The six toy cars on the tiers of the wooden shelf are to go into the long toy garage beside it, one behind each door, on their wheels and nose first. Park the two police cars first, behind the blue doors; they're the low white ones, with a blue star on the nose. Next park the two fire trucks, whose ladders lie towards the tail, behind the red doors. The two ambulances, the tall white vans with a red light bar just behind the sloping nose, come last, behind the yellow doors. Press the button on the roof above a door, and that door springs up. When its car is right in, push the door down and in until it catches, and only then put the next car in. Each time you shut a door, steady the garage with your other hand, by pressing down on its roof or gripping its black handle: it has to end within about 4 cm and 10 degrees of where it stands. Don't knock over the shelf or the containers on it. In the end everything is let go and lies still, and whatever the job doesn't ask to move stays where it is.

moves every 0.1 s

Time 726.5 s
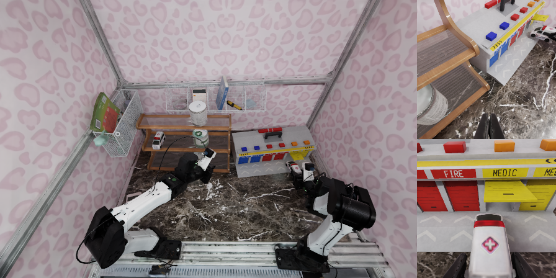C547 R609702375491531595600501509043 L498667366564550559568499427000

R516497509502499498490
R514495508502499498490
R512494507503499497490
R512494507503499497490
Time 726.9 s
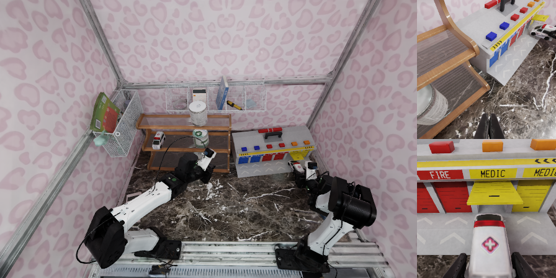C547 R613702377492531595600502508043 L498667366564550559568499427000

R511495506503500497490
R507496503502500498490
R503497501502501499490
R501498500
R502498500
R502498500
R503497500
R503497500
R503496500503501499490
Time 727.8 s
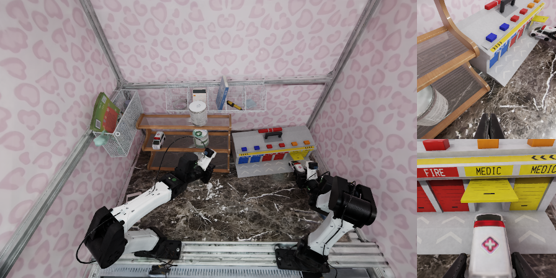C547 R614703377492532594600502508043 L499667366564549559568499427000

R503496501503501498490
R502496501
R502497501
R502497501
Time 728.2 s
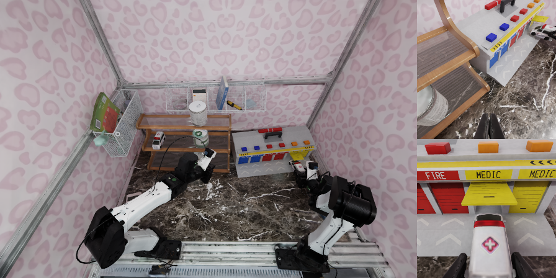C547 R614702377492530595600500508043 L499667366564549559568499427000

hold
hold
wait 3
R499502508
R497504516502500499490
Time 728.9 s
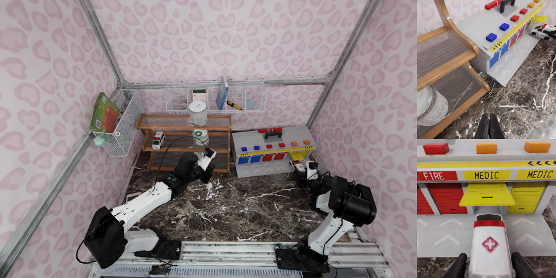C547 R614703378493530595600500507043 L499667366564549559568499427000

R498503516
R499497513503500498490
R502492507503500498490
R502492505
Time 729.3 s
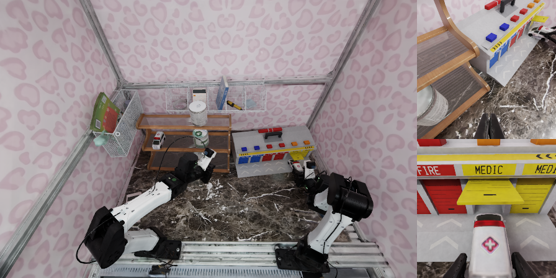C547 R613705380493530595600500507043 L499667366564549559568499427000

R502496517501500500490
R502499530499501501490
R500502539
R496507539497501502490
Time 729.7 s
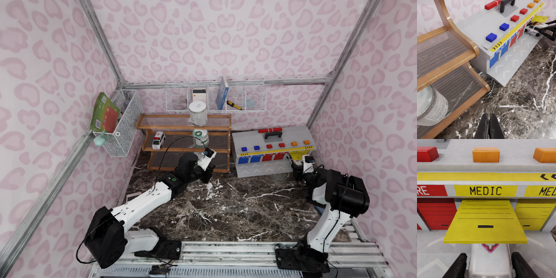C547 R614703389493528596600498508043 L499667366564549559568499427000

R496511531496501502490
R496512526496500502490
R498510517497501502518
R499508510497500501518
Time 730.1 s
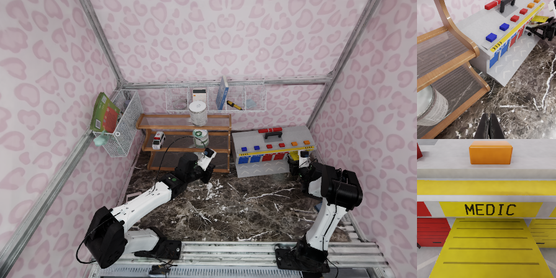C547 R612705397493529595600499508052 L499667366564549559568499427000

R499504499498500501517
R498502492
R498502486499499500500 L511495508501497500500
R498500481500498499500 L523490516501494499500
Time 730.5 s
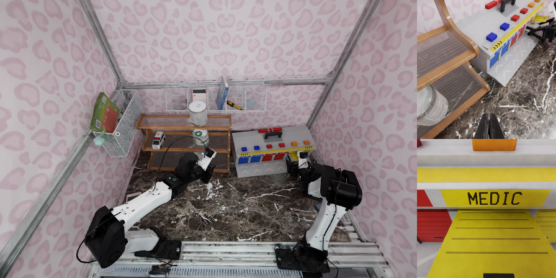C547 R612707395492531595600500508060 L500668366563550559569499427000

R499493482502498498500 L530485523502492498500
R502486485504498498500 L536482524502493497500
R501481487506497497500 L537482524502493497500
R501481487506497497500 L540486523501493498500
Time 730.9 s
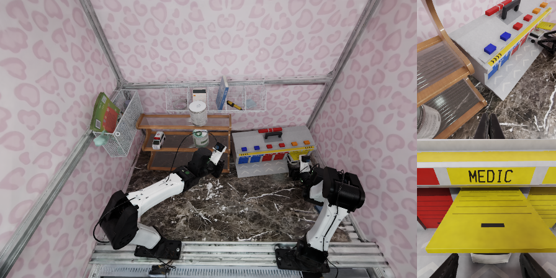C547 R613707390493530595600499508060 L511666372561550562572499430000

R499485490505497498500 L529490516501495499500
R498492493503498499460 L528494516500495500500
R497498495503498500460 L529496518499495501500
R497503494502498501469 L537497520498495502500
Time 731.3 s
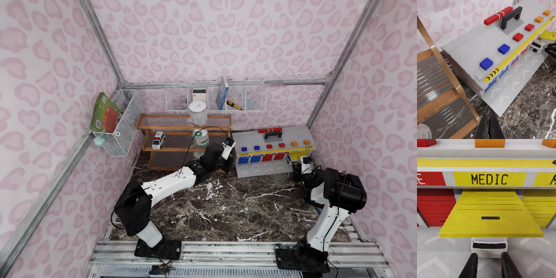C547 R613706388493527596600498508019 L522665378558550564574500433000

R498507496501499502490 L537502522497496503500
R498510498500499503495 L534505524497495503500
R498510501500499503500 L531505527497495503500
R499507507 L527505531497495503500
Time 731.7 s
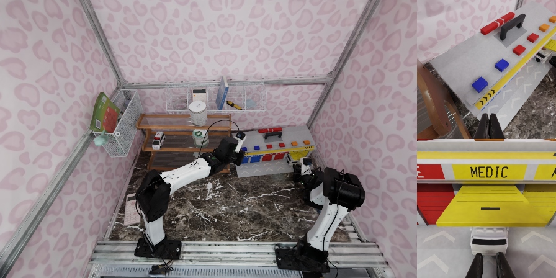C547 R613708388493526596600499508012 L534665387556552565576500435000

R500503513501500501500 L524506534497495503500
R501499518 L520507535497494503500
R500502520500501501500 L518510537496494504500
R497507521497501502500 L517512537496494504500
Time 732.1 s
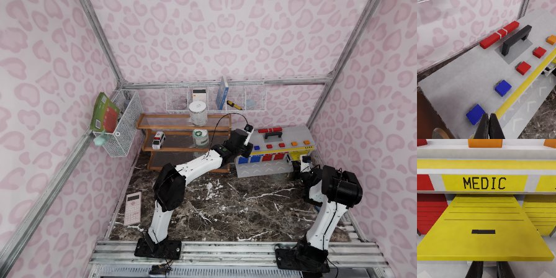C547 R614707393493524597600498508012 L543665396554552566578500437000

R497511516496501502500 L510512530496495504500
R497512517495501503500 L508514529496495504500
R498512519495501503500 L509514530496495505500
R497511523496500502500 L512513531497495503500
